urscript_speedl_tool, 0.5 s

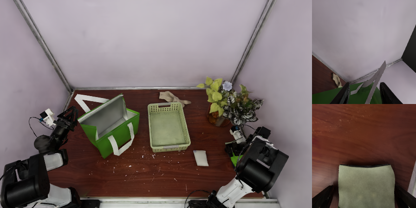R 427 870 393, -7 92 39, 98 -2 22, 92. L -387 618 468, 38 -29 88, 18 -91 -37, 46. Camera 885, -1 77 63, 100 1 0

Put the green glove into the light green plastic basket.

speedl(in_tool([0.003, 0.001, -0.001, 0.00, 0.01, 0.01]), a=5) # right
rq_move(11) # right
speedl(in_tool([0.000, 0.002, -0.001, -0.01, 0.00, 0.00]), a=5) # left
rq_move(126) # left
